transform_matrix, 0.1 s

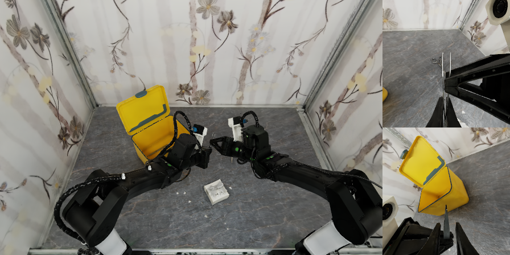R 371 -25 184, 57 74 -37, 35 -62 -70, 22. L 350 -2 159, 59 -65 -47, -55 -75 35, 5. Camera -137 79 879, 64 -1 -77, -1 -100 1
right matrix: 0.745 0.354 0.565 0.371 -0.262 -0.624 0.736 -0.025 0.614 -0.696 -0.373 0.184; gripper: 0.022
left matrix: 0.586 -0.552 0.593 0.350 -0.048 -0.755 -0.654 -0.002 0.809 0.355 -0.469 0.159; gripper: 0.005

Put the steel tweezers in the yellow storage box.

right matrix: 0.732 0.379 0.566 0.353 -0.235 -0.639 0.732 -0.051 0.639 -0.669 -0.379 0.195
left matrix: 0.586 -0.553 0.592 0.350 -0.049 -0.753 -0.656 -0.003 0.809 0.356 -0.469 0.159; gripper: 0.000
